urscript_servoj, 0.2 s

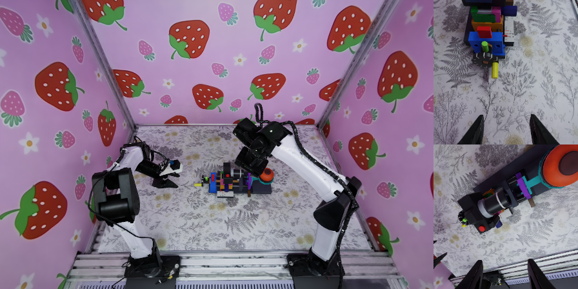R joints 43 107 116 -86 -1 74, 284 -47 238, 15 16 -98, -50 -84 -21, 49. L joints 10 105 75 -73 43 106, 305 241 121, -3 -71 -71, -100 3 2, 50. Camera -123 66 883, 64 0 -77, -1 -100 0
servoj([0.7438, 1.8672, 2.0210, -1.5019, -0.0118, 1.2839]) # right
rq_move(120) # right
servoj([0.1747, 1.8242, 1.3149, -1.2666, 0.7578, 1.8470]) # left
rq_move(117) # left

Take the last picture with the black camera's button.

servoj([0.7499, 1.8786, 2.0129, -1.4935, -0.0095, 1.2905]) # right
rq_move(117) # right
servoj([0.1987, 1.7797, 1.3415, -1.3401, 0.7476, 1.8901]) # left
rq_move(116) # left
